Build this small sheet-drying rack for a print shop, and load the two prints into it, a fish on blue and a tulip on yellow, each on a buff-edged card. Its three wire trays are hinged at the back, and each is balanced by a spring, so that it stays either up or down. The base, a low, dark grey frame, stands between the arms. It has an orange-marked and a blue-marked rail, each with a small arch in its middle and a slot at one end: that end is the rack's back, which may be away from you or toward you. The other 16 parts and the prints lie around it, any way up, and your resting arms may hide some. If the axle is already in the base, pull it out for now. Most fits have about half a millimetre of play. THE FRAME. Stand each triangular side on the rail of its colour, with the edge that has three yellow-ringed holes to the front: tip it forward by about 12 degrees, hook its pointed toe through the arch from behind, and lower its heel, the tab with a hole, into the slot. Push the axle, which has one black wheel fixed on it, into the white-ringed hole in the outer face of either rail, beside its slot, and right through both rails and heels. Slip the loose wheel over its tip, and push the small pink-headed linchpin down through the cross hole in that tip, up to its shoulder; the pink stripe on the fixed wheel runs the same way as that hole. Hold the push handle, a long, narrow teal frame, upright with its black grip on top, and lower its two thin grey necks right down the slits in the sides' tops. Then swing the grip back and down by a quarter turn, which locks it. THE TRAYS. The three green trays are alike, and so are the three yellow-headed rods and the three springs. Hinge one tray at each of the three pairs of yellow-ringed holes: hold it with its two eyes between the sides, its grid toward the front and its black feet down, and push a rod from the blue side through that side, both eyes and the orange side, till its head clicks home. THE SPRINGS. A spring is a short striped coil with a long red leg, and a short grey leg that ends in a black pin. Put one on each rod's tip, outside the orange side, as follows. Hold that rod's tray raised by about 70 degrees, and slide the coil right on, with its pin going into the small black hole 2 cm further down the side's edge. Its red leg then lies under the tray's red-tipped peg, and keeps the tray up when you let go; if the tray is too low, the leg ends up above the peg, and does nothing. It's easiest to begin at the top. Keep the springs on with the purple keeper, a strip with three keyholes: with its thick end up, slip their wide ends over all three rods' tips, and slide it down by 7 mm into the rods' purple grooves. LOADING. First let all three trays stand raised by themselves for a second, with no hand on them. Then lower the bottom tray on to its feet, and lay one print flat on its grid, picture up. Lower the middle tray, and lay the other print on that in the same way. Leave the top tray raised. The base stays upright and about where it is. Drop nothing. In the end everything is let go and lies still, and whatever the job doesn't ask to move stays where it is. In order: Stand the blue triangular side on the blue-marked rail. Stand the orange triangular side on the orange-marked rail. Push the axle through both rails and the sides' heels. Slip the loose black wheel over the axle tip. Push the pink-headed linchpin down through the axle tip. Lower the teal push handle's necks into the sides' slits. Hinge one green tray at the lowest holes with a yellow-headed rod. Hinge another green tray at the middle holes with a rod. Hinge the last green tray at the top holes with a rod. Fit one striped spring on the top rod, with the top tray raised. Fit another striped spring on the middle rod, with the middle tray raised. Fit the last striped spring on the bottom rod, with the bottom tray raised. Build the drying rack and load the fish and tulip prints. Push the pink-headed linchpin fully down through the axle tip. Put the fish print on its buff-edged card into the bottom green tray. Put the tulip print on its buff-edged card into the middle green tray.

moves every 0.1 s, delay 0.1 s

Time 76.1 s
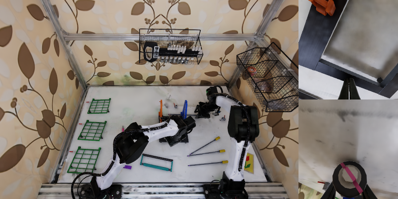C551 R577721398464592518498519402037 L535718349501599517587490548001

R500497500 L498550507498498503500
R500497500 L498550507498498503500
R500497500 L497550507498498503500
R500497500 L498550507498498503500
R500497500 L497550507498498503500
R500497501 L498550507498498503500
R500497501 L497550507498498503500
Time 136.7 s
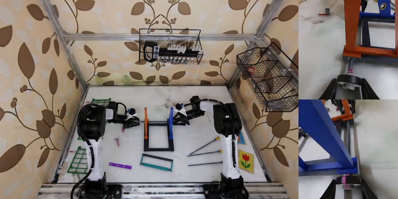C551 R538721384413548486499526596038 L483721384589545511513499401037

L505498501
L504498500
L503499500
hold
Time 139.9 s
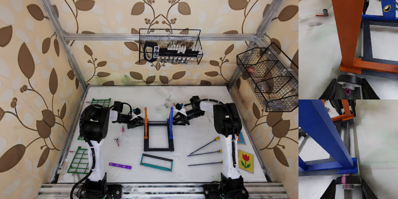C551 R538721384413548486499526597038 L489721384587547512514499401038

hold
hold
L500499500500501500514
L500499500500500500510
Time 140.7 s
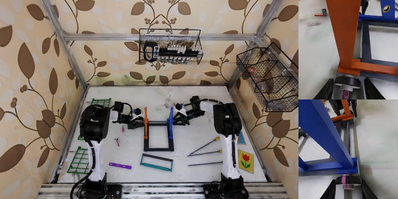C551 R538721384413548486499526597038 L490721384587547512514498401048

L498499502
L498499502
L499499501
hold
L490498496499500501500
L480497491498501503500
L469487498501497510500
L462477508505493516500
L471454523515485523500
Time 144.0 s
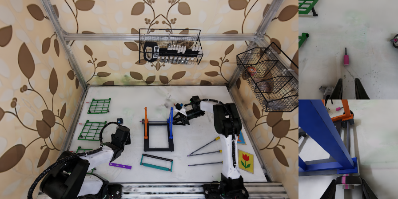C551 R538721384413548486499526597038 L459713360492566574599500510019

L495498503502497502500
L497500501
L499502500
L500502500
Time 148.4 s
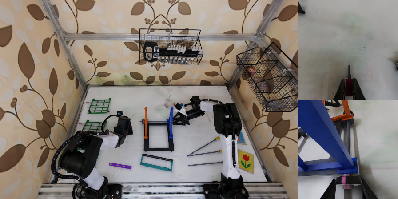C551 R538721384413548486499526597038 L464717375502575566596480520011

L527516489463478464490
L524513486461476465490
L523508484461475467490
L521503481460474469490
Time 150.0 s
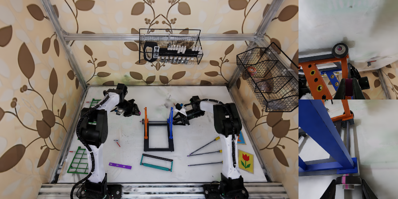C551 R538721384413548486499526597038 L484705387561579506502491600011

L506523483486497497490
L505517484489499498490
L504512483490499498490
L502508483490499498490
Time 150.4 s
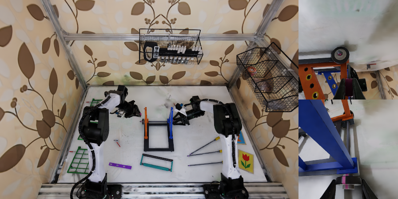C551 R538721384413548486499526597038 L485708388562578505501493600011

L502507482490499498490
L502507481489499498490
L502508481489499498490
L502506483490499499490
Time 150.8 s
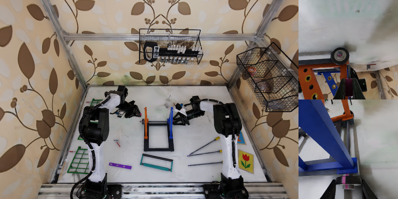C551 R538721384413548486499526597038 L485708387562578504500494600011

L501504487493500499490
L501502491495500499490
L501501495
L501501498
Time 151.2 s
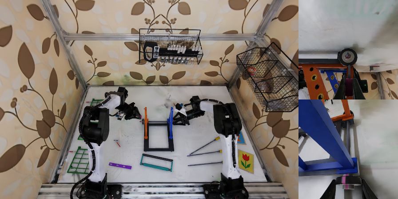C551 R538721384413548486499526597038 L485709384563577500500501600011

hold
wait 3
L501501502502499501490
L501502504504499501490
L500504502503499501490
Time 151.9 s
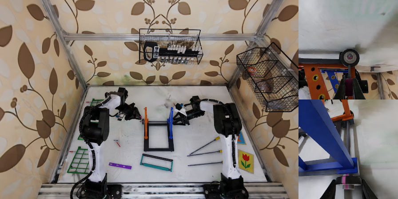C551 R538721384413548486499526597038 L486711383563577498499503600011

L499502502503499501490
L498499504503499501490
L498497505504499501490
L499496505504500501490
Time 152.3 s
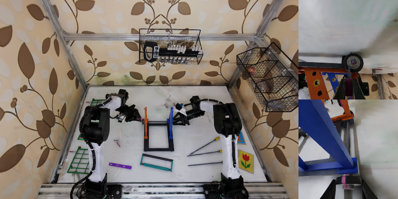C551 R538721384413548486499526597038 L486712382563577498499503600011

L498496505504500501490
L498495505503500501490
L498495504503500501490
L498495504503500501490
L498495504503500501490
L499495504503500501490
L499495504
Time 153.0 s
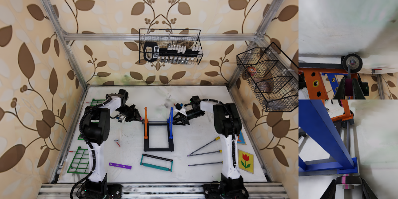C551 R538721384413548486499526597038 L486713382563578499499503600011

L499495503
L500495503
L500495502
L500496502
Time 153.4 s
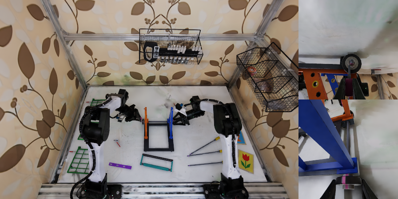C551 R538721384413548486499526597038 L485712383563578500499502600011

L500497502
hold
hold
hold
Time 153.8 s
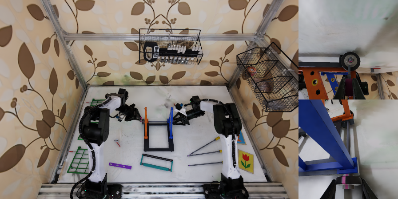C551 R538721384413548486499526597038 L486711383563578500499501600011

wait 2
L499500501
L497501502501499500490
L498502502
L499504500
L499504499
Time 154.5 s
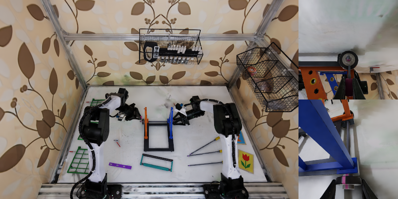C551 R538721384413548486499526597038 L486711384563578502499499600011

L499505498
L499506497
L499507497
L499509496
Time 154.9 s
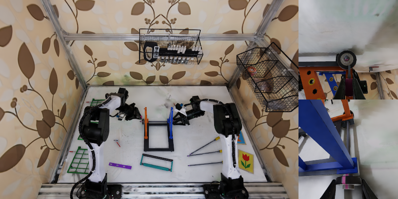C551 R538721384413548486499526597038 L486711385563578503499498600011

L500510495
L500511495
L499511494
L499512495
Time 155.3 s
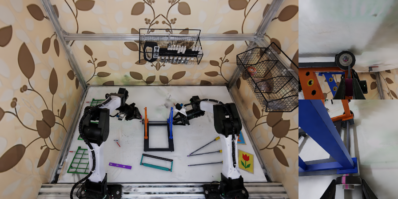C551 R538721384413548486499526597038 L486711385563577503499497600011

L499513494
L499514494
L499515494497500500490
L499516495497500500490
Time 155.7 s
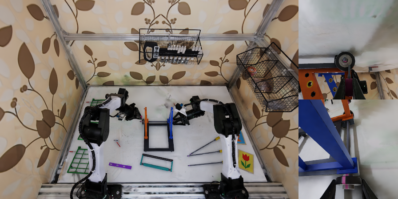C551 R538721384413548486499526597038 L486712385563577504499496600011

L499517495497500500490
L500519494496500500490
L500520492495500501490
L500520492495500501490
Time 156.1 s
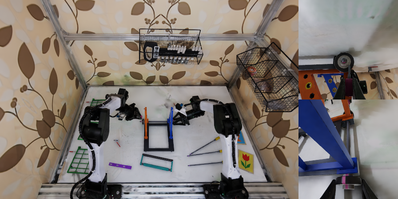C551 R538721384413548486499526597038 L486712386563577505499495600011

L499520492495500501490
L498519492495500501490
L498519492495500501490
L498519492494500501490
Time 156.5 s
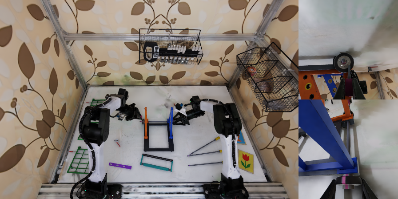C551 R538721384413548486499526597038 L486712386563577505499495600011

L498519492494500501490
L499517493495500501490
L499513494496500500490
L500507496
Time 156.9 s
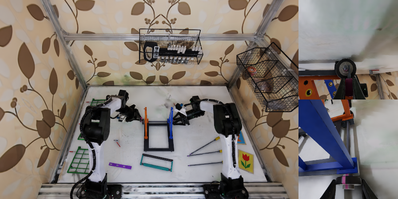C551 R538721384413548486499526597038 L486716385563578503499497600011

L500503497
L500502496
L500502496
L500502496
L500502496
L500502497
L500501497
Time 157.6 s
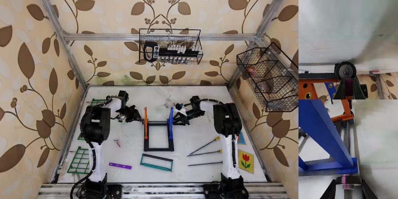C551 R538721384413548486499526597038 L485717385563578503498497600011

L501500497
L501499497
L500499497
L500499497
L500499497
L500499497
L500499497
L500499497
L500499497
L500500500500500500490
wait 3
L500498499
L500497498499500500490
L500493497
L500490497
L499487497498500500490
L500484496
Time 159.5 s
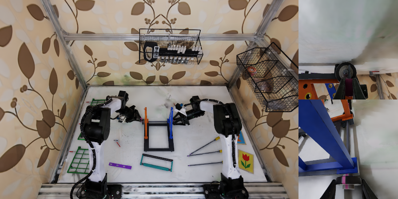C551 R538721384414548486499526597038 L485717384563578502498498600011

L500481498
L500479500499500500490
L501480501501500499490
L502483501
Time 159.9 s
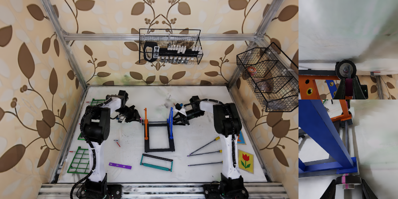C551 R538721384414548486499526597038 L485715383563578500498502600011

L502488501503500499490
L502490500
L502489500503500499490
L502489501503500499490
L502489501503501499490
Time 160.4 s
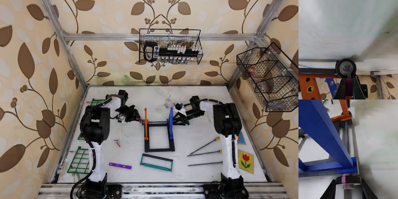C551 R538721384414548486499526597038 L485715383563578500498502600011

L502489500503501499490
L502489500
L502490501
L502490501
L502491501
L502494502
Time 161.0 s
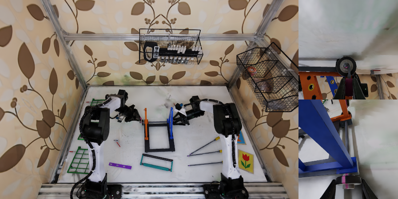C551 R538721384414548486499526597038 L485712381563577498499503600011

L501498506503500500490
L500501511505499501490
L500501512506499501490
L499501512505499501490
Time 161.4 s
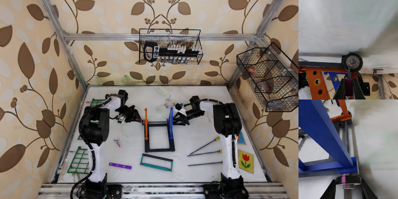C551 R538721384414548486499526597038 L486712381564577497499504600011

L499501509504499501490
L499501507503499501490
L498501505
L498502503
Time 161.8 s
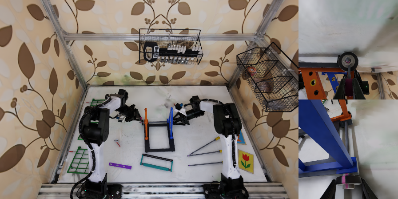C551 R538721384414548486499526597038 L486712383564577501499500600011

L498502501
L498502500
hold
hold
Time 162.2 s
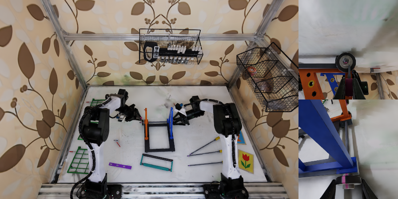C551 R538721384414548486499526597038 L486712383563577501499500600011

hold
L500501498
L499501496
L498501495
L498501493
L499499494
L499497496
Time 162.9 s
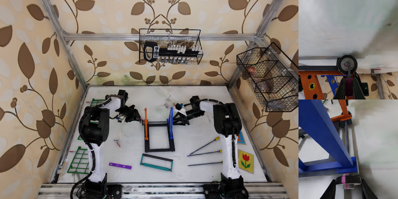C551 R538721384414548486499526597038 L485713383563578501498499600011

L499497497
L500498497
L500497497
L500498497
L500498497
L500498498
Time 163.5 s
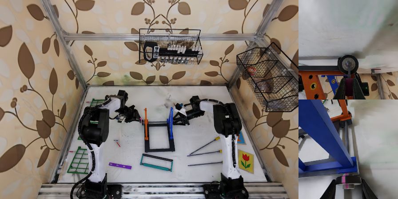C551 R538721384414548486499526597038 L485713382563578501498500600011

L500497499
L500497500
hold
hold
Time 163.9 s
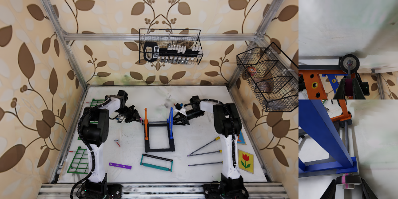C551 R538721384414548486499526597038 L485713382563578501498500600011

hold
hold
L502499501
L503499501
L502499501
L501500502
L501500502
L501500502
L501500502
L501500502
L501500502
L501500502
hold
hold
hold
L501500502
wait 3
L501502499
